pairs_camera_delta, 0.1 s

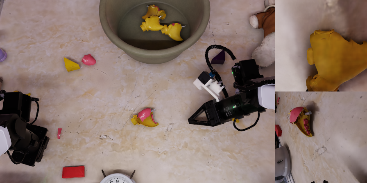R 158 81 830, -78 34 52, 55 0 83, 11. L -279 172 848, 5 40 92, 26 -89 37, 22. Camera 850, -4 -39 -92

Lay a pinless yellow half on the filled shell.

R: position x=+0 y=+0 z=+0 rotation rx=+0.0 ry=-0.1 rz=+0.0 grip=-1 | L: position x=+0 y=+1 z=-3 rotation rx=-0.5 ry=-0.1 rz=+0.2 grip=-6
